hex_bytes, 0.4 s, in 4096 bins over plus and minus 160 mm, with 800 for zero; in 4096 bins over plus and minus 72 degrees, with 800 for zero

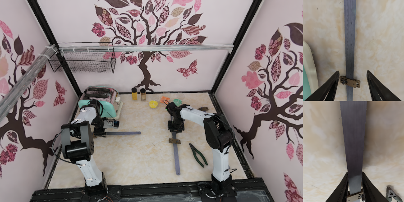R 170 862 493, -3 100 1, 100 3 -4, 27. L -287 827 471, 14 99 6, 7 5 -100, 60. Camera 889, 1 74 67, 100 -2 0

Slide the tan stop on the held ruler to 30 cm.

75C73462F90D80C805FFFA4E89684C8439247C0532
